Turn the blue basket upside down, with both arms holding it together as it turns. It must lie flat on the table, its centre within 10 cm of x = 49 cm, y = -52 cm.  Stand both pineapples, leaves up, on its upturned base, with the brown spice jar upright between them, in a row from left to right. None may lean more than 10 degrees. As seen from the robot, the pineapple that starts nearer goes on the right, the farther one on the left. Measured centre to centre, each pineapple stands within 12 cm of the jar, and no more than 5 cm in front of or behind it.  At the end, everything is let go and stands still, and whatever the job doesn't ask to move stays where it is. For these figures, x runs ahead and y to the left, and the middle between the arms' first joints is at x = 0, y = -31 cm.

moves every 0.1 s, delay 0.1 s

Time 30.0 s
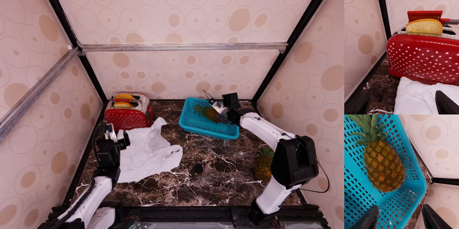C551 R575663386516569570557436551060 L427659347472526593596506527089

R434532531507471491500
R448536535506475493500
R469528535505483496500
R479515533506488498500
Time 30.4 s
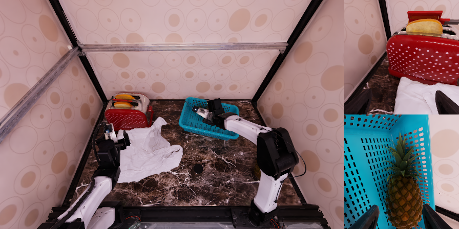C551 R557675392504568573535430563060 L427659347472526593596506527089

R486500525507492501500
R488494519506494502500
R491497513504496502500
R492500511503497502500
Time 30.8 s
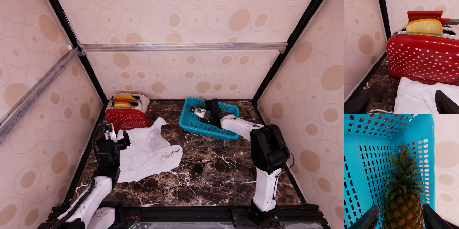C551 R555677397500566575530428563060 L427659347472526593596506527089

R493503509502497502500
R493504509502497502500
R494503507502498502500
R496501505
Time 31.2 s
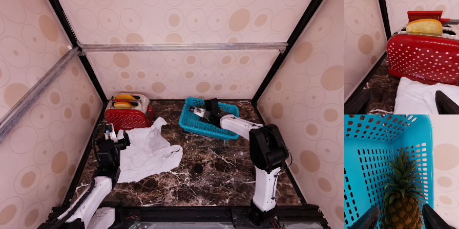C551 R553677399499565576529428562060 L427659347472526593596506527089

R498499503
R500498502
hold
hold
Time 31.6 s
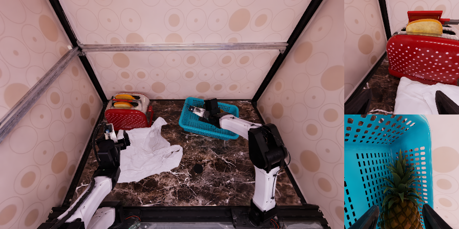C551 R553677400497564577530427561060 L427659347472526593596506527089

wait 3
R500506504499500498500
R501510508
R501521518498500496500
R503530526497500495500
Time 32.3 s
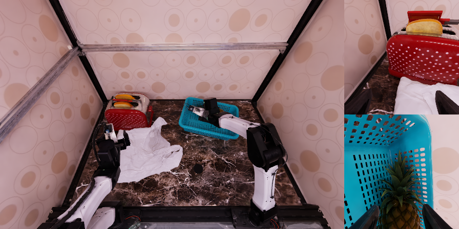C551 R552679402497564577529427561060 L427659347472526593596506527089

R503531530498500496500
R504530527498500497500
R503522520498500498500
R500515517
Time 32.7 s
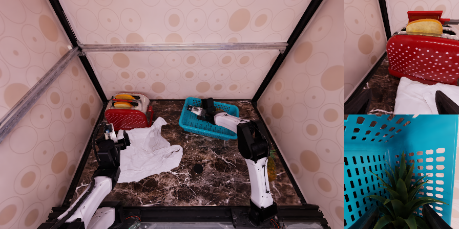C551 R553689412500565576527427562060 L427659347472526593596506527089

R499510511
R499510506
R501510501497499499500
R502509498497500499500
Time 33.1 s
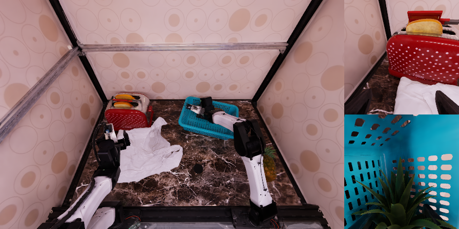C551 R552690417499563577527426561060 L427659347472526593596506527089

R502508497497500499460
R502508496497500499460
R502507496497500499460
R502507496497500499471
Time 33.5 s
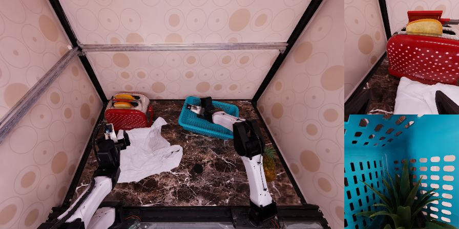C551 R552691417499564577527426561029 L427659347472526593596506527089

R502507496497500499472
R502507497497500499472
R502506497
R502505498
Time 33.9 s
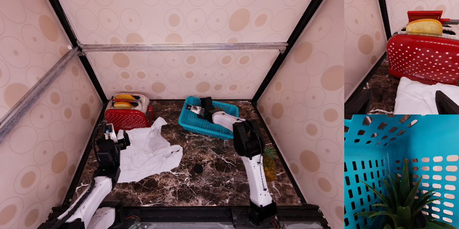C551 R552691417499564577526426562029 L427659347472526593596506527089

R501505498
R501505498
R501505498
R501504498
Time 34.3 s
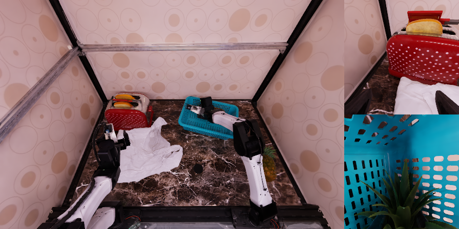C551 R553691417499565576526427563029 L427659347472526593596506527089

R501504498
R501504498
R501504498
R501504498
R501504498
R501504498
R501504498
R501504498
R501503498
R501504499
R501503499
R501503499
R501503499
R501503499
R501503499
R501503499
R501503499
R501503499
R501503499
R500493499
R501483499
R500457499
R500431500
R497406495500501502490
R492380494503500505490
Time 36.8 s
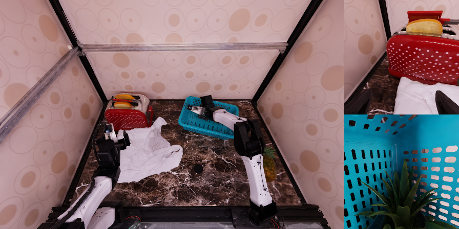C551 R555691414502573569526433570029 L427659347472526593596506527089

R488372475504500507490
R487375454503500508490
R486395432501500509490
R480416422500499509490
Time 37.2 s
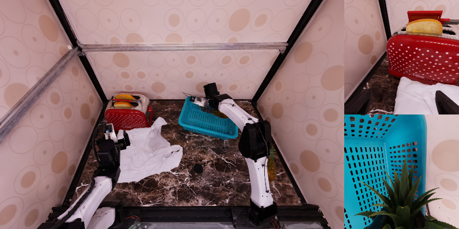C551 R556669406502578562532440574029 L427659347472526593596506527089

R477441415497499509490
R477454417497499510490
R480465419498500511490
R481471421499501512490
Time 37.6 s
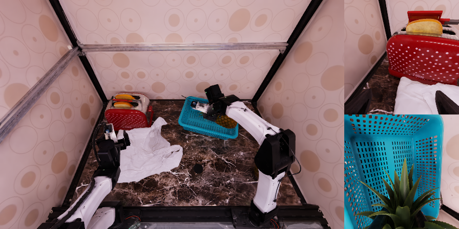C551 R553662378498586550536454581029 L427659347472526593596506527089

R481484429500501513490
R480496436501501513490
R481513449502501513490
R479522461503501514490
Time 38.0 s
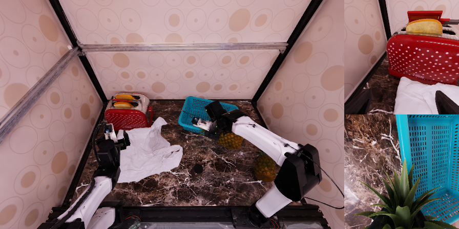C551 R552669350496593536541469586029 L427659347472526593596506527089

R478523478506501514490
R475520491509500515490
R474511506513499515490
R473506516514498514490
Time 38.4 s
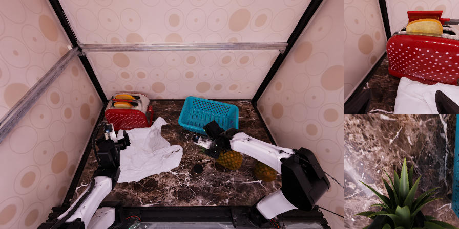C551 R553689334495597524546481586029 L427659347472526593596506527089

R473499523515497513490
R474497525515496511490
R477494522514496509490
R479490521514496508490
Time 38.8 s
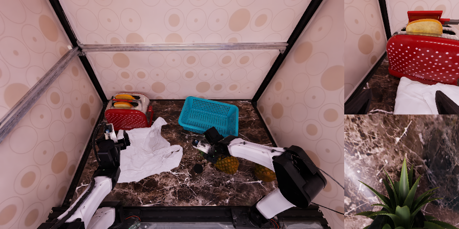C551 R551697334490596526549482585029 L427659347472526593596506527089

R479488521513496508490
R479487521513496507490
R479487520512496507533
R479486520512496507533
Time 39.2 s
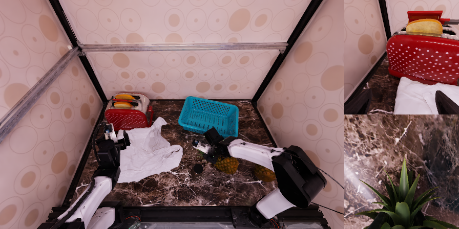C551 R551698334490596527549481585031 L427659347472526593596506527089

R480486520512496507527
R481483516511495506500
R484484513509495505500
R487486510507496504500
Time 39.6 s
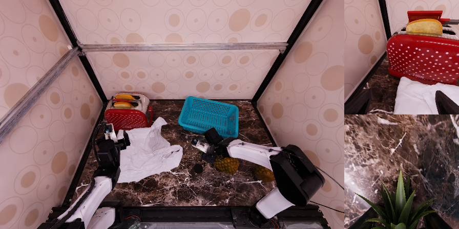C551 R549698337487594532549478584060 L427659347472526593596506527089

R492488508505498503500
R495489506504499502500
R497490504503499501500
R498492503
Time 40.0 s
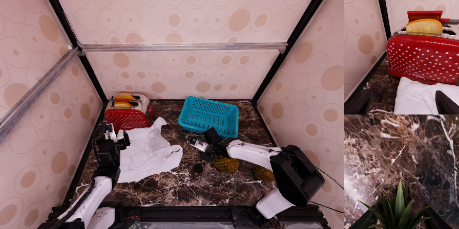C551 R547696338484592535548476585060 L427659347472526593596506527089

R499494503
R499497502
R500498501
hold
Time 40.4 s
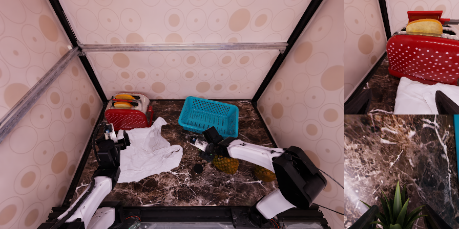C551 R546695339483592536547475585060 L427659347472526593596506527089

hold
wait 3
R503493496 L500491501500500500460
R504484493 L501482502500501500460
R509464487505497499500 L505457508500504502478
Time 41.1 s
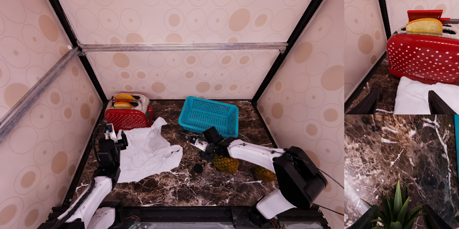C551 R546694338483592536547475585060 L427659347472527592596507527059

R513448481509495498500 L509435513501507504500
R528442486517489496477 L515425520500512506500
R542446492522485492477 L520431522496515508500
R556466502525482489487 L527443527493520511500
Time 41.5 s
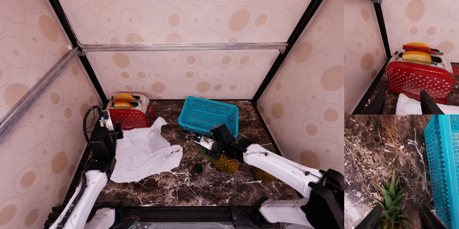C551 R549673335476584549542463583044 L429635353477519595597508522047

R564480511526480486500 L532452531492523514500
R562493518528477486500 L540458536493528517500
R553494522530473488500 L545458539496531519500
R547496524534469490500 L550462541500534521500
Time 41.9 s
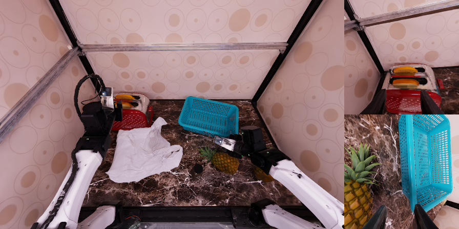C551 R572665338478571567527438574037 L437614365495519598598520501047

R543494526536467491500 L553467541503537523500
R541497526539465491500 L555477538506538523500
R539499526541464491500 L555483535509538524500
R537511525542464491500 L555491530512538523500
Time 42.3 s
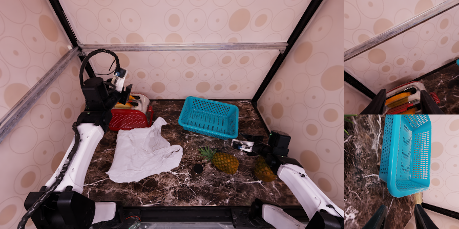C551 R593667345469553579508419557037 L450603380523517596587540472047

R536517524544465491500 L554494527515538523500
R515515529542468490500 L551498522518538521500
R498507534539472490500 L550498519522538520500
R486489532533479490500 L547501514525538519500
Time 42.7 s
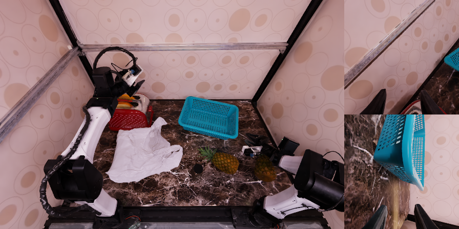C551 R606680354449531581496406533037 L464604391552515584563560450047

R484483525524486492500 L546503511527537518500
R487486510515492495500 L543507506529537516500
R493494503507496499500 L540510503530536515500
R497503499 L536514499531536513500
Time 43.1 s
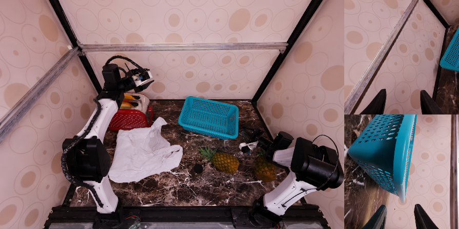C551 R603675363440516579483402507037 L476607398576508564533580450047

R498507497 L533516496532535512500
R497509497498499503500 L529519492532535510500
R497509497498499503500 L526522489533535508500
R498508497498499503500 L521521486530532506500
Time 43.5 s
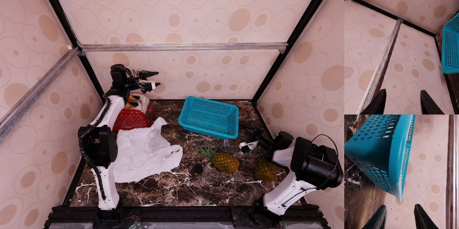C551 R603675363440515579483402505037 L485613400593503538510594469047

R498506496 L517521485528529504500
R498504496 L512516485521523503500
R499503497 L509511487516518502500
R500502499 L506507490509512501500
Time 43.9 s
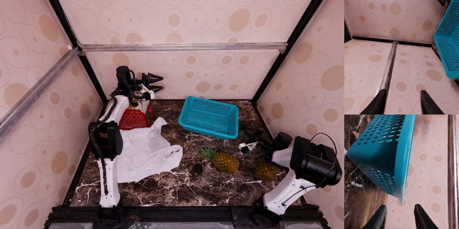C551 R602676362439514578485401506037 L489619398599500514501600493047

L504506493503508500500
L503509497499505500500
L503509499498503500500
L503511501496502500500
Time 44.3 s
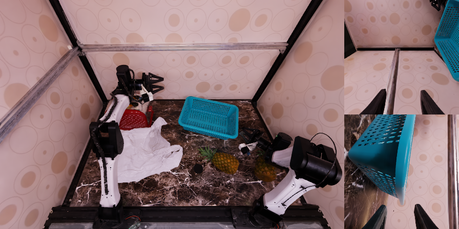C551 R602676362439514578485401506037 L489618395600499507500600502047

L503511501495502500500
L503510501496501500500
L502507501496501500500
L501503500
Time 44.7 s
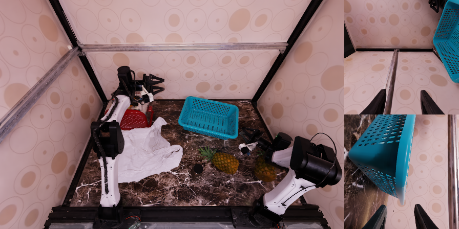C551 R602676362439514578485401506037 L490620396600500506500600501047

hold
hold
hold
hold
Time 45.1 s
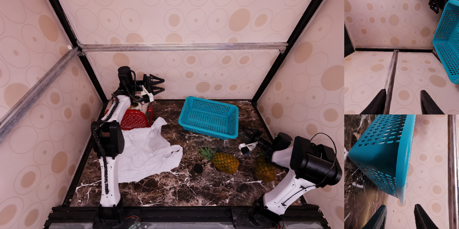C551 R602676362439514578485401506037 L490620395600500505500600500047

R497501503
R493501507
R488502512
R485501518
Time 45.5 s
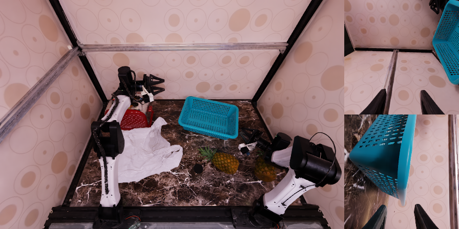C551 R601677362438515577485401507037 L490620395600500505500600499047

R488499519
R493495519502503498500
R499492515503503498500
R502492512503503498500
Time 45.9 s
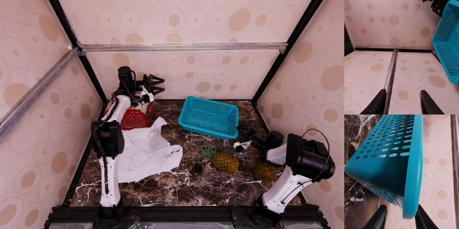C551 R596679365437516576486401509037 L490620395600500505500600499047

R503493509503502498463
R502493508503502498463
R501496507501502499484
R501502505498503500489
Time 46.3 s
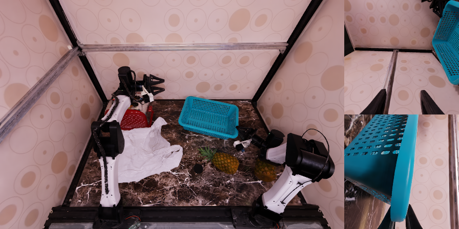C551 R596677367437514577485401505012 L490620395600500505500600498047

R502502505498503500489
R502502504499502500489
R503502503
R503502502
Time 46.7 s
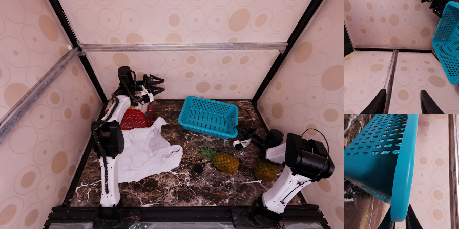C551 R595677367438514577485401505012 L490620395600500505500600498047

R503502502
R503502502
R502502502
R502502501
